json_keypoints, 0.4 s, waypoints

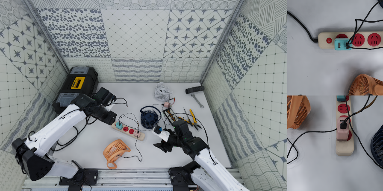R 168 -132 143, 28 69 -67, 92 -39 -2, 61. L 265 144 214, 25 -11 -96, -42 -91 -1, 64. Camera -100 -50 884, 62 0 -78, 0 -100 0
{"right": {"points": [134.6, -215.3, 223.4, 130.9, -116.6, 144.2, 205.4, -148.1, 142.8]}, "left": {"points": [234.5, 157.3, 329.1, 247.3, 105.8, 213.5, 282.7, 182.4, 214.1]}}

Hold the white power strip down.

{"right": {"points": [137.3, -214.8, 227.6, 134.7, -116.9, 147.0, 209.4, -149.6, 146.2]}, "left": {"points": [234.5, 157.3, 329.1, 247.2, 105.5, 213.5, 282.9, 182.8, 214.1]}}
